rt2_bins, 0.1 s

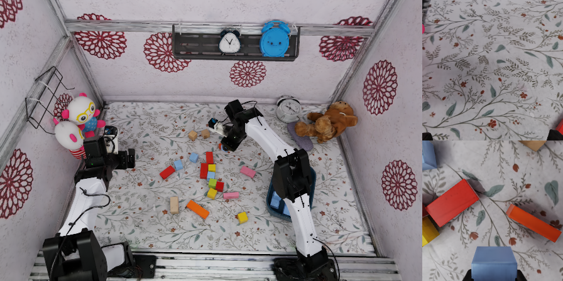R 451 -44 87, 15 27 -95, 86 -52 -1, 29. L 356 355 172, 76 -1 -65, -1 -100 0, 89. Camera -146 18 981, 57 1 -82, 2 -100 1

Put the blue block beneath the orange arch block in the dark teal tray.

0 124 117 131 127 128 130 190 128 128 128 128 128 128 2
